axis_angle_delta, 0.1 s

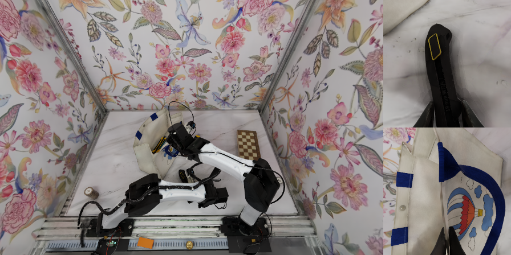R 352 32 209, 70 41 -58, -22 -65 -73, 6. L 170 -60 25, 54 28 -79, 40 -92 -6, 36. Camera -138 -58 873, 64 -1 -77, -1 -100 0

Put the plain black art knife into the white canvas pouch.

right position: 0.0 0.0 0.0; rotation: -0.87 -0.22 -0.43 0.1; gripper: 0.0
left position: -5.0 2.6 9.4; rotation: -0.03 0.37 -0.93 15.0; gripper: 0.0
